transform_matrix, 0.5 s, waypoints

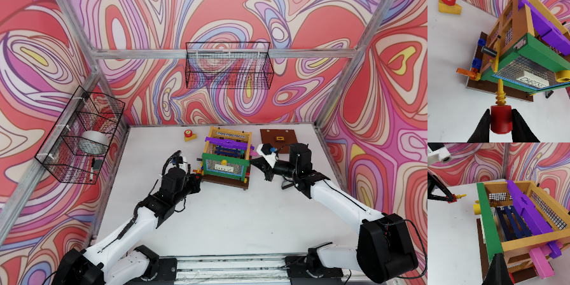R 334 -95 222, 46 83 -32, 88 -47 7, 0. L 297 129 174, 74 -42 -53, -9 -84 53, 21. Camera -119 63 905, 63 -1 -77, -2 -100 -1
right matrix: 0.094 0.881 0.463 0.334 0.318 -0.467 0.825 -0.095 0.944 0.069 -0.324 0.222; gripper: 0.000
left matrix: 0.670 -0.093 0.737 0.297 0.341 -0.843 -0.416 0.129 0.659 0.530 -0.533 0.174; gripper: 0.021

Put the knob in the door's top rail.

right matrix: 0.129 0.887 0.443 0.328 0.327 -0.460 0.825 -0.090 0.936 0.038 -0.350 0.210
left matrix: 0.731 -0.171 0.660 0.273 0.336 -0.751 -0.568 0.072 0.593 0.638 -0.492 0.192; gripper: 0.000
